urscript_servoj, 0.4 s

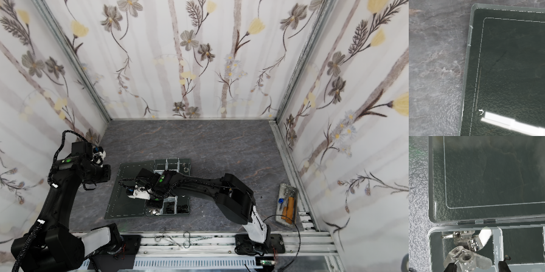R joints 69 116 93 -42 -7 -18, 155 160 99, 4 44 -90, 100 -3 3, 30. L joints 16 67 59 -64 3 5, 238 365 162, 32 5 -95, 16 -99 0, 20. Camera -130 -74 887, 64 0 -77, -1 -100 0
servoj([1.1977, 2.0194, 1.6253, -0.7251, -0.1251, -0.3182]) # right
rq_move(173) # right
servoj([0.2822, 1.1656, 1.0341, -1.1093, 0.0541, 0.0819]) # left
rq_move(200) # left

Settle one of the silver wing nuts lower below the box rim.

servoj([1.2130, 2.1042, 1.6977, -0.7851, -0.1468, -0.3504]) # right
rq_move(170) # right
rq_move(201) # left
